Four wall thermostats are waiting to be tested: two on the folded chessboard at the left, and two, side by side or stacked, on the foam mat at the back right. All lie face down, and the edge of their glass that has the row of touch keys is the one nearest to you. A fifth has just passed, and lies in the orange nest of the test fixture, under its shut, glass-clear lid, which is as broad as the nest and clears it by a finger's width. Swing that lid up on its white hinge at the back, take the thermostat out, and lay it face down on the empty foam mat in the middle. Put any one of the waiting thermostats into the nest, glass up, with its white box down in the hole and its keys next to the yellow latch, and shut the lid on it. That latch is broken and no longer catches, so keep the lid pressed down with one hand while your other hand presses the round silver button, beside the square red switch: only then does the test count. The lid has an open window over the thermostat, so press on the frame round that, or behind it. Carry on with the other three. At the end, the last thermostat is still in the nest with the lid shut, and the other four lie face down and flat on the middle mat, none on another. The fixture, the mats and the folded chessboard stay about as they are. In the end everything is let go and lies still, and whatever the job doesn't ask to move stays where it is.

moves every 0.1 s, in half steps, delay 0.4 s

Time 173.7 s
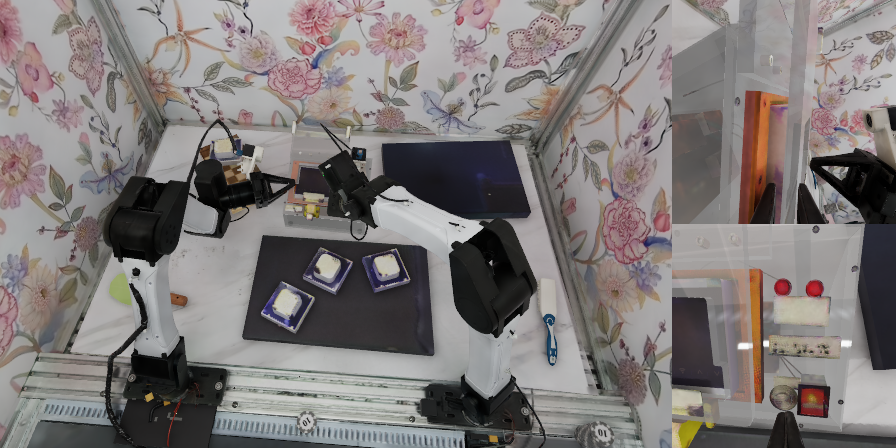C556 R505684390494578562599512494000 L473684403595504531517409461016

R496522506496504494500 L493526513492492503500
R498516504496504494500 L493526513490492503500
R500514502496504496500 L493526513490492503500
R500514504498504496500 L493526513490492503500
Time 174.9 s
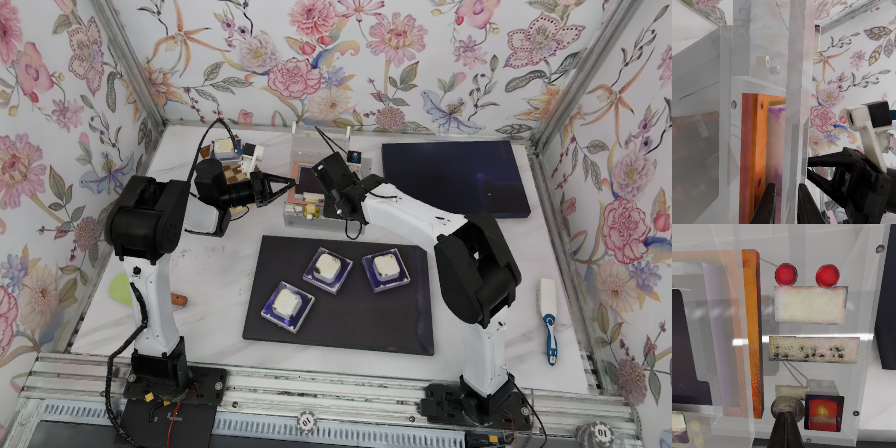C556 R504689391498581559599509491000 L473684404595504530516410460016

R498512498 L493526513490490503500
R498518498 L493526513490490503500
R500520498496500496500 L493526513490490503500
R500522502 L493526513490490503500
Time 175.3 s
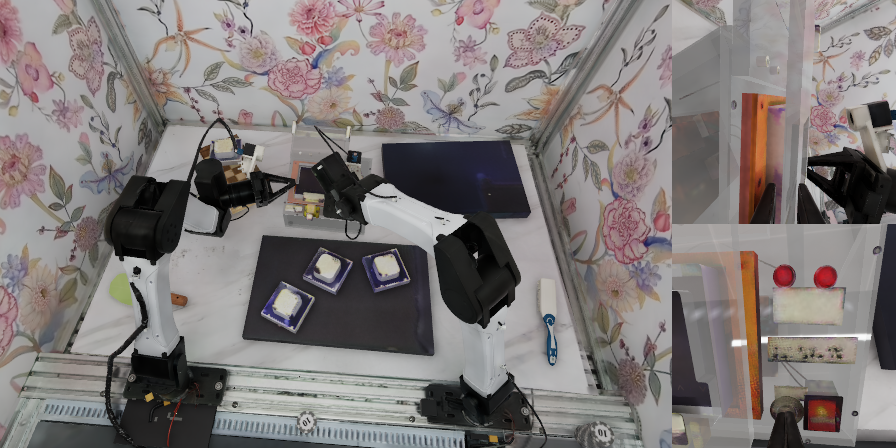C556 R505689391499581559599508491000 L473684404595504530516410460016

R502520504 L493526513490490503500
R502516504 L493526513490490503500
R502510504 L493526513490490503500
R502510504 L493526513490490503500
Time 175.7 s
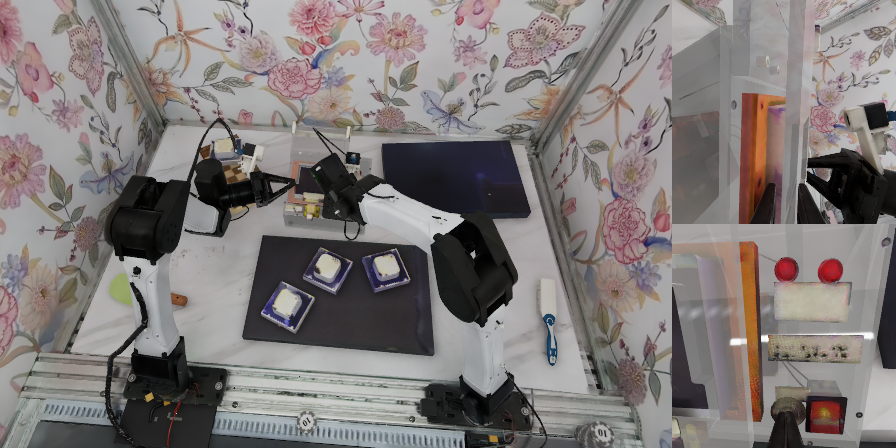C556 R504691391500581558599507491000 L473684404595504530516410460016

R502510504 L493526513490490503500
R502510504 L493526513490490503500
R502510504 L493526513490490503500
R500510502 L493526513490490503500
R500508502 L493526513490490503500
R498508500 L493526513490490503500
R498508500 L493526513490490503500
R498484496502498504500 L493526513490490503500
R498460494507498508500 L493526513490490503500
R498438494511498509500 L492514507490490503500
R500418494515498513500 L490502501490490503500
R502406494515498513500 L491488493486490501511
R502402496517500515500 L491472485482490499511
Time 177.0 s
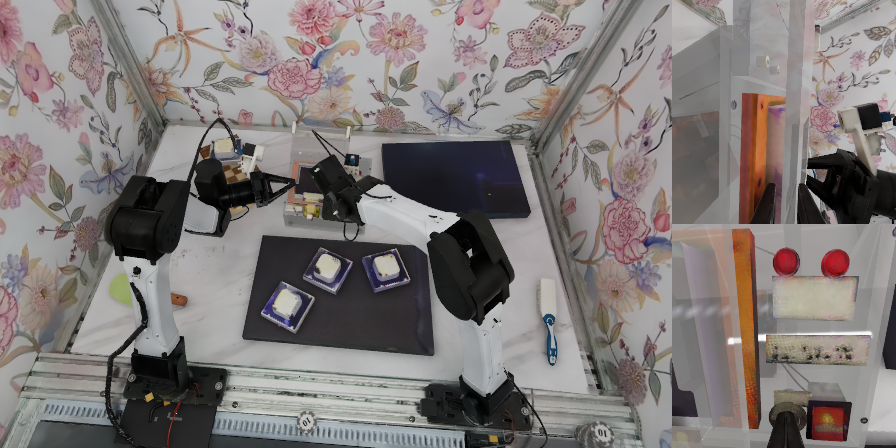C556 R504692392500581558599507491000 L473684404595504530516410460016

R529426488515498509500 L496446478478492496514
R559450482514498505500 L502428474471496492508
R563464479512498501500 L504428474475498490500
R573466485514498501500 L508422475471500488500
